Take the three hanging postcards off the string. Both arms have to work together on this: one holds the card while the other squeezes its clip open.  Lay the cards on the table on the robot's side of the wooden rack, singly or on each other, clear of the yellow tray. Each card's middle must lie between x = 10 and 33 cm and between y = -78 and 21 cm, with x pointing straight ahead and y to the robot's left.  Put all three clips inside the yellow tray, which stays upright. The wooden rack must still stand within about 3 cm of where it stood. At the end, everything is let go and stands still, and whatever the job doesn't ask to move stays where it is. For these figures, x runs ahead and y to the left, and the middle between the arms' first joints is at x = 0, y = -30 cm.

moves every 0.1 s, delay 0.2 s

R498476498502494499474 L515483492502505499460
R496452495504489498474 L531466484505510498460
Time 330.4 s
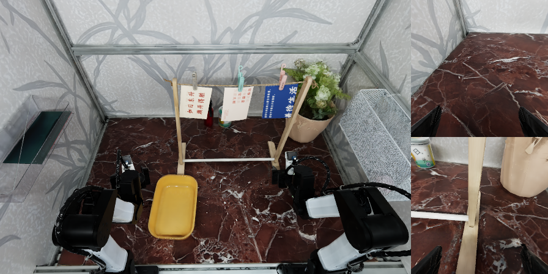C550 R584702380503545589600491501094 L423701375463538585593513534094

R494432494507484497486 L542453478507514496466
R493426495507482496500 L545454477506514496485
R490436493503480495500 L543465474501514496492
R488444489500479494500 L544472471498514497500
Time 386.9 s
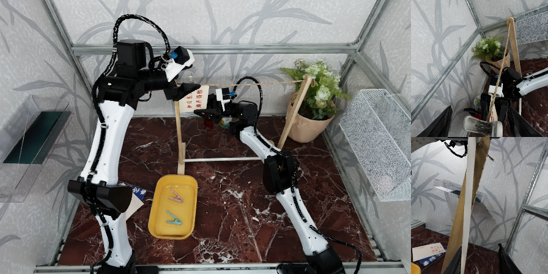C550 R491639405405472484492474596041 L494602394583527549536542417067

R501495499
hold
hold
hold
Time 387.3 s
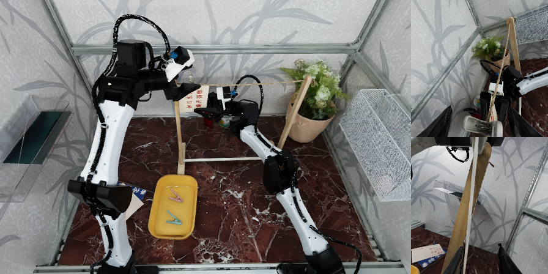C550 R491638405405472484492473596041 L494602394583527549536542416067

R500504502
R500504502
R500504502499500500460
R500504502499500500460 L501500498
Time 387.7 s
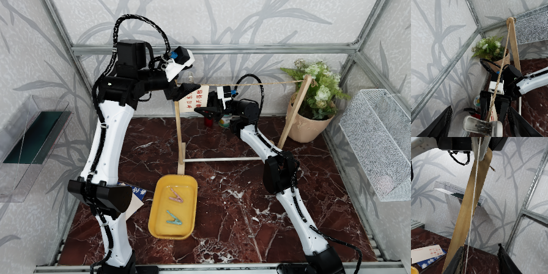C550 R491637404406472483492472596041 L494602394583527549536542416067

R500504502500500500483 L501500498500500500492
R499507503 L501499497501500500492
R499505503 L500494496502500499460
R499505502 L499492495503500499460
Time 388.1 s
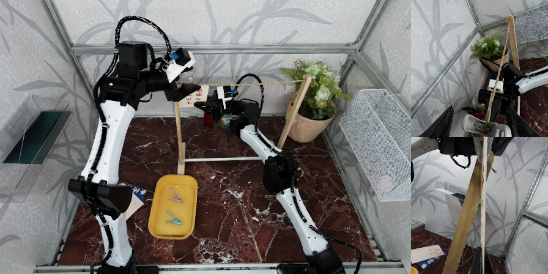C550 R491636404406471483491471595001 L495604395583528548535540416060

R499505502 L499489494503500499475
R499505503497501499500 L498495495500499500491
R499505502 L498498499
L498499499
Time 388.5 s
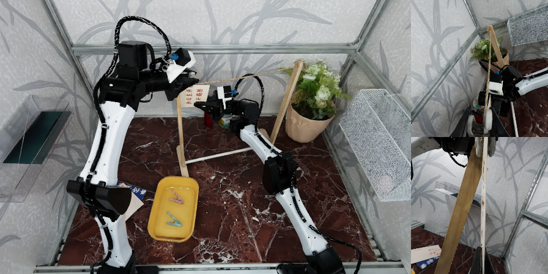C550 R491638405406471483492472596001 L495602394583527549535542417020

R502483494505500502500 L498498498
R503481493506500502500 L499498498
R503483494505500502500 L499498498
R502490496503500501500 L499498498
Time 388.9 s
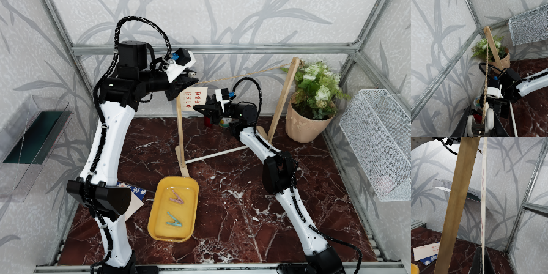C550 R491641406405472484491476597001 L495602394583527549536542417020

R501492497 L499498499
R501493498
R501495498 L499491497501502498500
R500497499 L499486495502502496500
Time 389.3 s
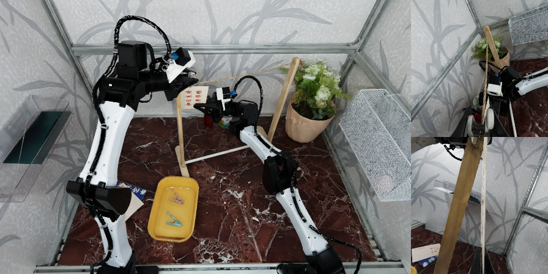C550 R491639405405472484492474596001 L495602394583527549536542416020

L500486494502503496500
R502505500500501499500 L501490496501503496500
R503509501500503499500 L500489496502503496500
R504511501500503499500 L499487496503503496500
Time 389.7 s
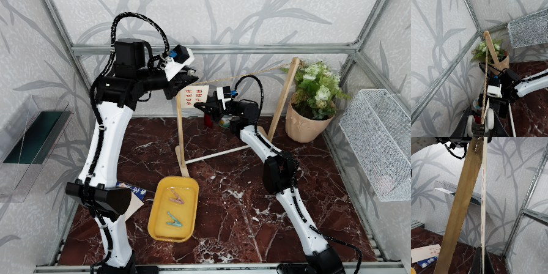C550 R491638405405472484492473596001 L495599392584525548536541416020

R505510500501503500500 L499485495504503497500
R505511501501504500500 L499484494504503497500
R503511502 L500487495504503497500
R503510502501503500500 L500493498502503497500
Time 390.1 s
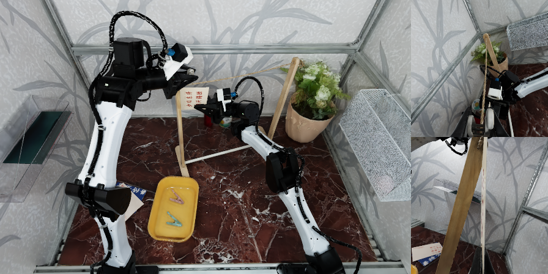C550 R492640404405473486493474596001 L494596391585522548536542417020

R504509503501503501500 L499495499501502498500
R504509503 L499494499502502498500
R503508503 L499495499502502498500
R503505504 L500496499
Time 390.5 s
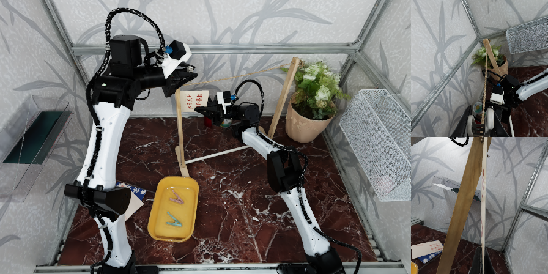C550 R492642403404474487494473596001 L494595390586521547536541416020

R503503504 L500496500
R503503504 L500497500
R503503504 L500497500
R503503504 L499498500
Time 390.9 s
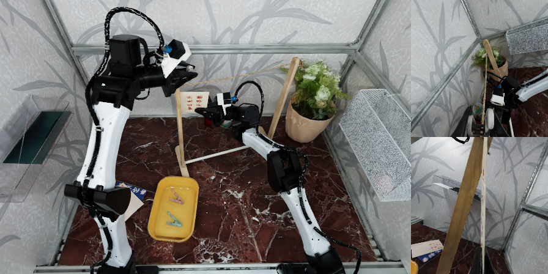C550 R492643403404474487495472596001 L494594390586520547536541416020

R502503503
R501501502
R500501500
hold
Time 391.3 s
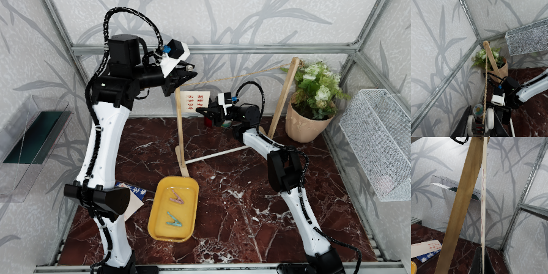C550 R493643404404473489496473596001 L494594390587519546535542416020

hold
hold
hold
hold
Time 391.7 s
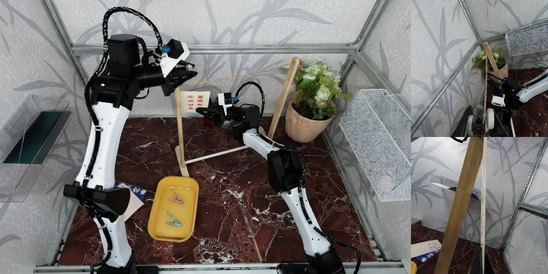C550 R493644404404473489496473596001 L494593390587519546535542416020

R510503489496500496500 L499491490502500500500
R521507480492501493500 L497482480504500500500
R530507472491501490500 L496473470506500499500
R525498477498500493500 L497477474505500499500
R517504473497499493500 L501485471502500500500
R509516468493498491500 L506494471497499501500
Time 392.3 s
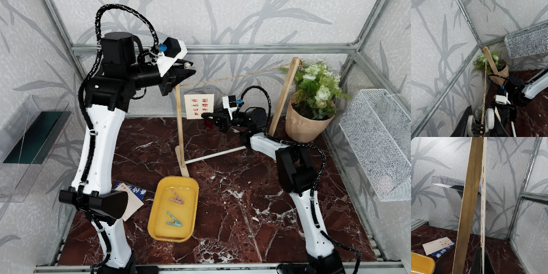C550 R501644398402479495498485599001 L493586383587515547536547419020

R508527461488498488500 L509500469494499502500
R506524459488498488500 L510511468491498504500
R504521458488498488500 L506522470488496505500
R501522460487498489500 L503530476486494506500
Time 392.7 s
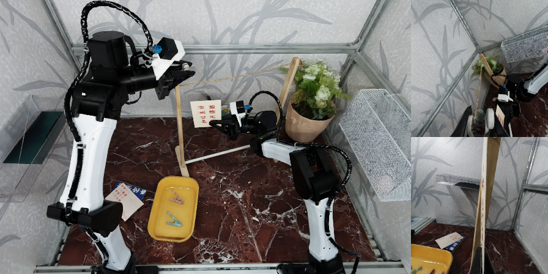C550 R506647388401487499499495600001 L495582371588515545534547419020

R499525466485498489500 L499539485486492508500
R499528473484499490500 L496546493486491510500
R500529480483499491500 L494549498486490511500
R501529483482499492500 L493550498486490511500
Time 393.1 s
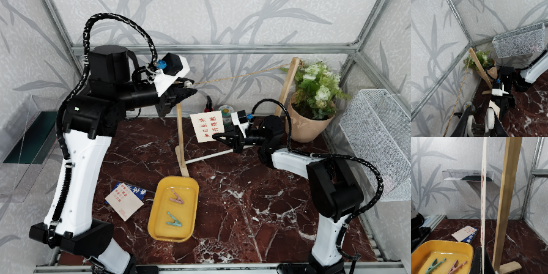C550 R508650375400496499499507600001 L494591362584526547536539415020

R502527484482499492500 L493550496487491512500
R502526484482499492500 L491551494487491512500
R501519487487499494500 L493537496491493510500
R501519487487499495500 L493538496491493510500
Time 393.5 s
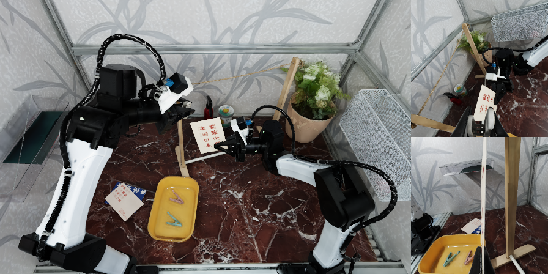C550 R510657371400504502502524597001 L492605360577541549539530413020

R501520486486498494500 L493540496490493510500
R502522484484498494500 L492549493488492511500
R501517486487498495500 L494538495490494509500
R503518485487498495500 L493537495490493510500
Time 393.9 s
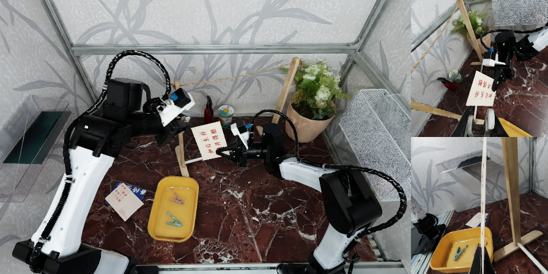C550 R511661368401510503506535593001 L490617358571552549542525413020

R504520484485498495500 L492539495490493510500
R506522481483498494500 L491548492488492511500
R505518485486497495500 L492538493490493510500
R506517486486498495500 L492536494490493510500
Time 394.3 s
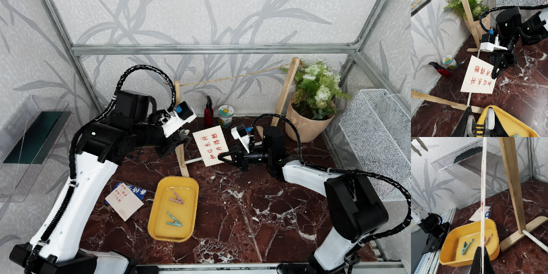C550 R513665365401516503510546588001 L488628355563562547545519413020

R506518485485498495500 L492538494490493510500
R507519482484498495500 L490548491488492511500
R505516486487498497500 L492538492490493510500
R507517486486498496500 L492536493490493510500
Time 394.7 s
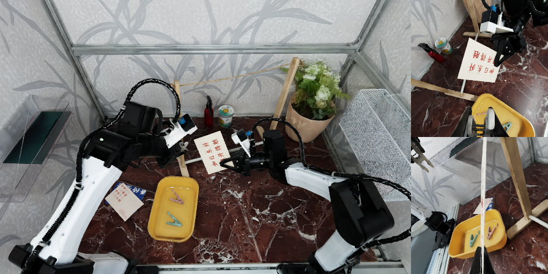C550 R515669361402521501513556582001 L486640353555571543549514414020

R508518485484498496500 L491537493490493510500
R510519482482499495500 L489546490488492512500
R508516485486498496500 L491537492490494510500
R507515485486498496500 L491535492490494510500
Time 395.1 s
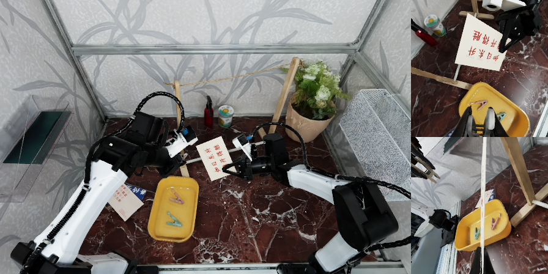C550 R517673357404526500518565574001 L483652350546580538553510416020

R508516485485498496500 L490537492490493510500
R509517483484499496500 L489547489488492512500
R507514485487499497500 L492537491490494510500
R507515484486498497500 L492535493491494510500
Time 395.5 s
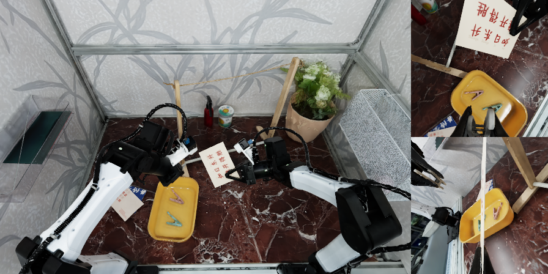C550 R520677354405531497522573565001 L481663347538587532557505418020

R508515484484499497500 L491537494491493511500
R510518482482499496500 L490547491488493513500
R507514484486499497500 L492539493490494511500
R507514483485498497500 L492538495491494510500
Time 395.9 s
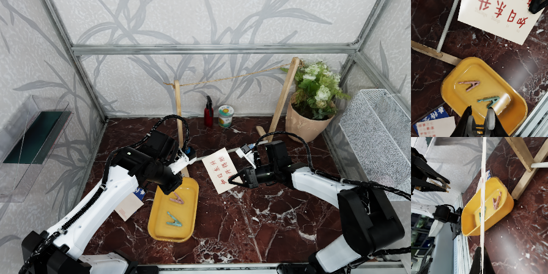C550 R523682350407536495527579555001 L478673344529592525562502422020

R508515482484498497500 L492540495491494510500
R509515482483499497500 L492543494490495510500
R510518480481499496500 L494547495492496509500
R511521477479500495500 L496547497494497508500
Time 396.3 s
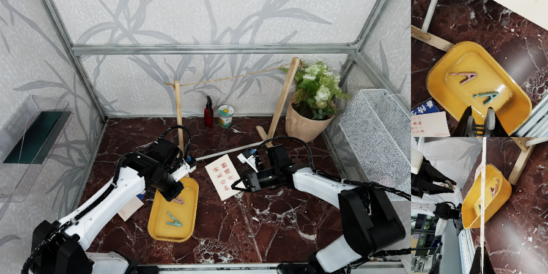C550 R526685347409540491533584544001 L476685341522596517566499425020

R511520478480499495500 L497542498497499506500
R511522477478500495500 L499542501498499505500
R511522477477500495500 L500544503500500504500
R509521480479500496500 L500537503500500503500
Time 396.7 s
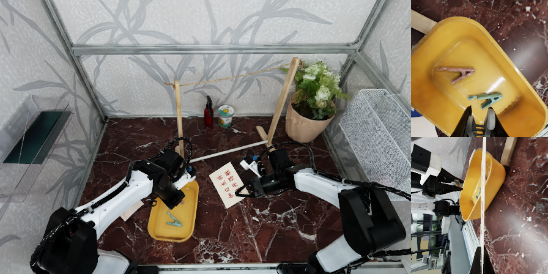C550 R529690342412545487539587531001 L475698339517598513568497427020

R508527481480500497500 L500531503500501503500
R507530483482499498500 L501522504501501503500
R505527485485499499500 L500518503501501503500
R502524490489499500500 L498514500499501504500
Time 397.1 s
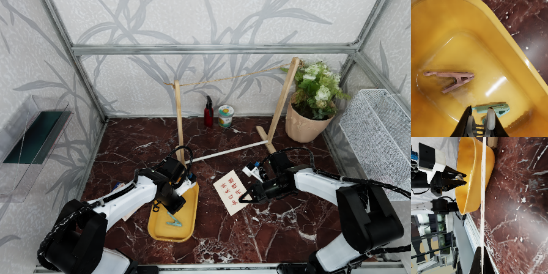C550 R532696338414548481545588517001 L475707340518598513569498427020

R500520493493499502500 L498510499499501504500
R499520495494499502500 L497508498498501504500
R498519496495499503500 L496508496498501505500
R498516498496499503500 L496508495497501505500
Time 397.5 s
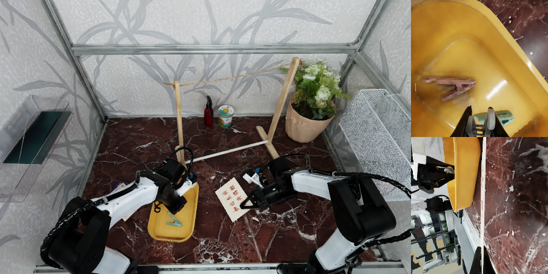C550 R534702335416549478547587512001 L476708341519597515569498427020

R498511498496499503500 L496508495497501505500
R498511498496499503500 L496507495497501505500
R498512497496499504500 L497504496498500503500
R498514496495499503500 L498502498
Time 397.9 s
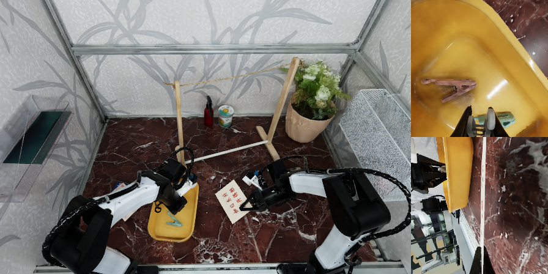C550 R534705336416549478548587512001 L476710341516598514568499427020

R498513495495499503500 L498500498
R498509496495499504500 L499500498
R498506496495499504500
R498505496495499504500
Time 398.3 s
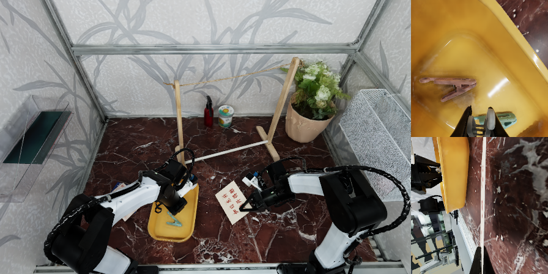C550 R534708336416549478548587512001 L475710341515598514568500427020

R498504495495500503500
R498504495495500503500
R498503495495500503500
R498500497496500503500
